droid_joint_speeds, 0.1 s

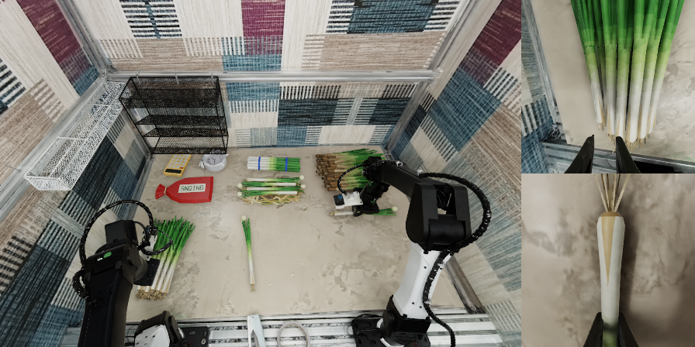R joints -5 120 87 -59 -8 -95, 379 -321 19, -4 14 -99, 100 -1 -5, 13. L joints 21 53 41 -62 -9 30, 162 394 109, 19 25 -95, -12 -95 -28, 21. Camera -45 51 798, 63 -1 -78, -4 -100 -1

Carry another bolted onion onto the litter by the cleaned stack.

[0.51, -0.26, 0.07, 0.12, 0.02, 0.60, 0.89, 0.00, 0.00, 0.00, 0.00, 0.00, 0.00, 0.77]
